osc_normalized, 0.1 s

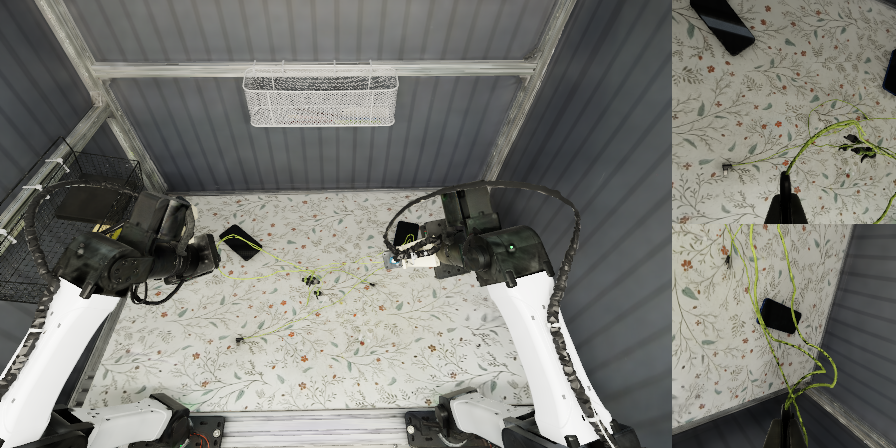R 270 -245 330, 61 11 -79, 77 18 62, 4. L 256 187 323, 55 -22 -81, 12 -93 34, 4. Camera -121 -57 882, 64 0 -77, -2 -100 -1

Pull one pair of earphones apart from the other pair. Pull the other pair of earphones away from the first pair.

[-0.003, -0.010, 0.009, 0.000, -0.005, -0.008, 1.00, 0.007, 0.009, 0.009, -0.006, -0.006, -0.001, 1.00]
